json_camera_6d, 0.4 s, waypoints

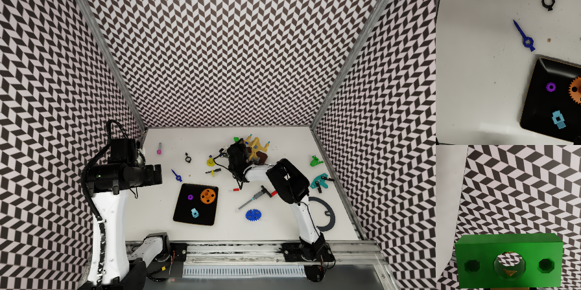R 134 -17 972, 31 -67 68, -38 -74 -55, 20. L -261 117 650, -5 19 98, 99 -14 7, 92. Camera 881, -2 -63 -78
{"right": {"position": [0.134, -0.017, 0.972], "rotation": [-0.872, 0.085, 0.483, -0.380, -0.740, -0.555], "gripper": 0.020}, "left": {"position": [-0.261, 0.117, 0.650], "rotation": [-0.147, -0.973, 0.177, 0.988, -0.136, 0.072], "gripper": 0.092}}

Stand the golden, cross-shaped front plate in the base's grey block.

{"right": {"position": [0.134, -0.016, 0.974], "rotation": [-0.868, 0.086, 0.488, -0.383, -0.742, -0.550], "gripper": 0.036}, "left": {"position": [-0.261, 0.117, 0.650], "rotation": [-0.147, -0.973, 0.177, 0.988, -0.136, 0.072], "gripper": 0.092}}
